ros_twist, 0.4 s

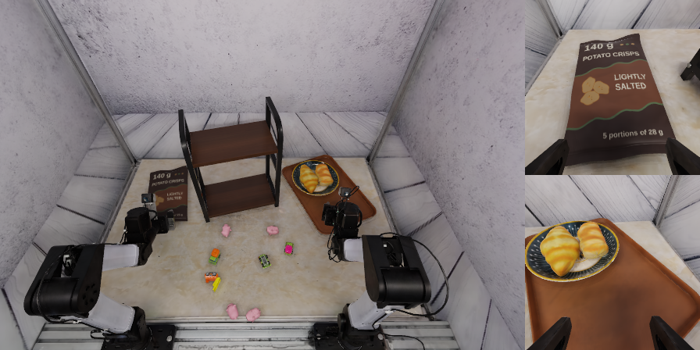R 405 -341 100, 89 -18 -41, -18 -98 2, 71. L 389 333 86, 87 11 -48, 11 -99 -4, 87. Camera -130 -59 886, 66 0 -75, -1 -100 -1

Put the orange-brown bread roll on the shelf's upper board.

right_twist: {linear: {x: 0.117, y: 0.003, z: 0.024}, angular: {x: 0.02, y: 0.19, z: 0.20}}
right_gripper: {position: 0.069}
left_twist: {linear: {x: 0.000, y: 0.000, z: 0.000}, angular: {x: 0.00, y: 0.00, z: 0.00}}
left_gripper: {position: 0.087}
